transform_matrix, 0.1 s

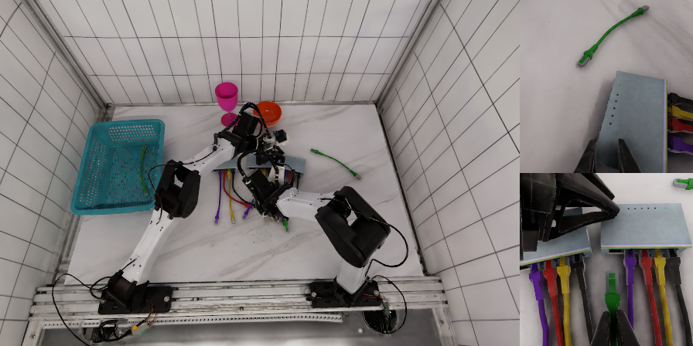R 352 -119 43, 68 -18 -71, -25 -97 1, 5. L 471 -142 37, 2 -84 -55, -100 -1 -2, 16. Camera -81 -39 915, 48 -2 -88, -3 -100 1
right matrix: 0.688 -0.248 0.682 0.352 -0.167 -0.969 -0.184 -0.119 0.706 0.013 -0.708 0.043; gripper: 0.005
left matrix: -0.009 -1.000 0.015 0.471 -0.548 -0.008 -0.837 -0.142 0.837 -0.016 -0.548 0.037; gripper: 0.016

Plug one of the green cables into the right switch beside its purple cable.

right matrix: 0.684 -0.250 0.685 0.353 -0.166 -0.968 -0.189 -0.119 0.710 0.016 -0.704 0.044; gripper: 0.000
left matrix: 0.019 -1.000 0.009 0.468 -0.577 -0.018 -0.816 -0.139 0.816 0.010 -0.577 0.026
